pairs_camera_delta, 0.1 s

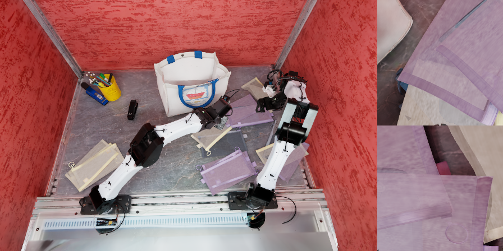R 391 -80 1040, -19 32 93, 97 -10 23, 92. L 149 -38 1011, 35 -9 93, 83 49 -26, 2. Camera 934, -1 -47 -88

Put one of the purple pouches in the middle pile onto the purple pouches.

R: position x=+0 y=+4 z=+22 rotation rx=+0.7 ry=+0.7 rz=+0.5 grip=+1 | L: position x=+6 y=+3 z=+31 rotation rx=+0.8 ry=+1.0 rz=+0.3 grip=-1
